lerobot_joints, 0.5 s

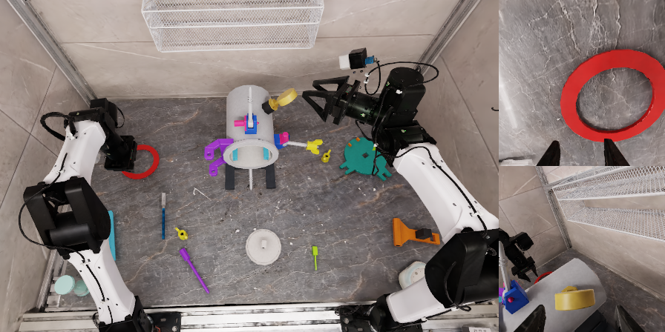R joints 5 99 82 7 -50 8, 482 -135 334, 56 82 -12, 78 -56 -28, 58. L joints 10 127 108 -68 1 -79, 445 376 67, 6 -1 -100, 100 -2 6, 33. Camera 33 30 838, 45 -2 -89, -4 -100 0
{"right_j1.pos": 5.4, "right_j2.pos": 99.1, "right_j3.pos": 81.9, "right_j4.pos": 6.8, "right_j5.pos": -50.4, "right_j6.pos": 7.6, "right_grip.pos": 62, "left_j1.pos": 10.5, "left_j2.pos": 127.0, "left_j3.pos": 108.5, "left_j4.pos": -68.1, "left_j5.pos": 1.0, "left_j6.pos": -79.1, "left_grip.pos": 36}

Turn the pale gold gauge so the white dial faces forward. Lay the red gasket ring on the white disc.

{"right_j1.pos": 6.9, "right_j2.pos": 102.8, "right_j3.pos": 79.2, "right_j4.pos": 13.8, "right_j5.pos": -54.1, "right_j6.pos": 3.2, "right_grip.pos": 63, "left_j1.pos": 10.7, "left_j2.pos": 127.9, "left_j3.pos": 108.2, "left_j4.pos": -69.6, "left_j5.pos": 0.3, "left_j6.pos": -79.6, "left_grip.pos": 37}
